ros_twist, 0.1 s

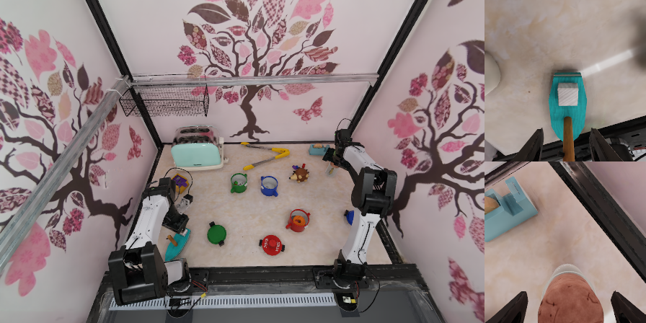R 501 -422 103, 41 -31 -86, -59 -80 1, 82. L 174 333 100, -4 1 -100, -44 -90 1, 43. Camera -139 68 879, 65 0 -76, -2 -100 -1

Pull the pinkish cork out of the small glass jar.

right_twist: {linear: {x: 0.000, y: 0.000, z: 0.000}, angular: {x: -0.01, y: -0.05, z: -0.01}}
right_gripper: {position: 0.042}
left_twist: {linear: {x: 0.000, y: 0.000, z: 0.000}, angular: {x: 0.00, y: 0.00, z: 0.00}}
left_gripper: {position: 0.044}
